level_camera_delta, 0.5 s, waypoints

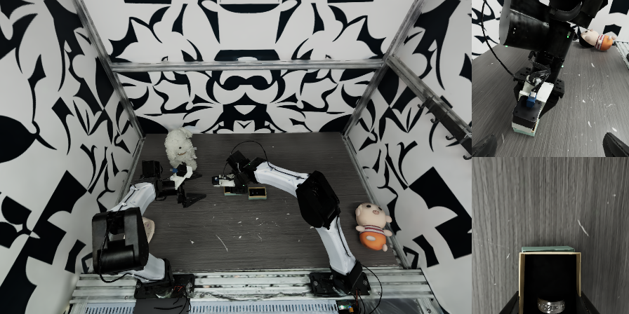R -8 842 504, -32 92 24, -5 -26 96, 46. L -130 707 429, 94 23 25, 26 -2 -97, 89. Camera 886, 0 78 63, 100 0 0

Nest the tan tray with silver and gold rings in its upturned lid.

R489512488469503525498 L500500500500500500501
